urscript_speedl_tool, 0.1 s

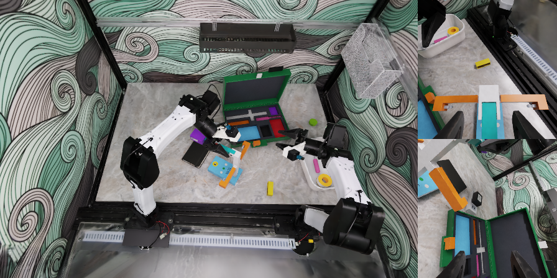R 268 742 434, -84 26 47, 3 -84 54, 51. L 70 729 383, 69 61 -40, -52 2 -85, 52. Camera 956, -1 86 51, 100 1 0

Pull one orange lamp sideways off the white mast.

speedl(in_tool([0.092, -0.078, 0.076, 0.04, 0.42, -0.36]), a=5) # right
rq_move(118) # right
speedl(in_tool([0.018, -0.001, -0.004, 0.01, 0.04, 0.06]), a=5) # left
rq_move(111) # left
